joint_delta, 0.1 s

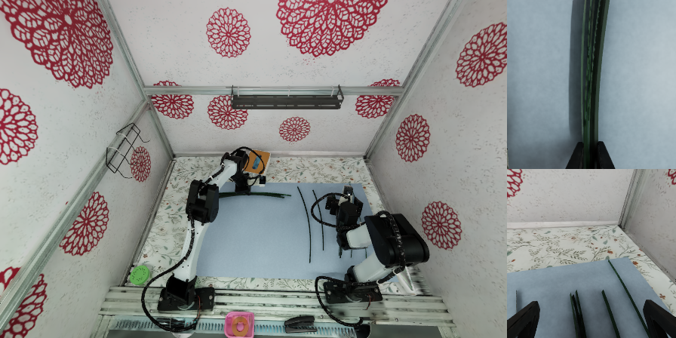R joints 1 91 12 59 21 1, 351 -357 100, 90 -34 -26, -33 -94 10, 93. L joints -21 145 125 -65 18 70, 453 68 28, -1 -32 -95, -100 6 -1, 13. Camera -155 46 901, 66 -1 -75, -4 -100 -2

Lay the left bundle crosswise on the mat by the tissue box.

L502511506496514508496
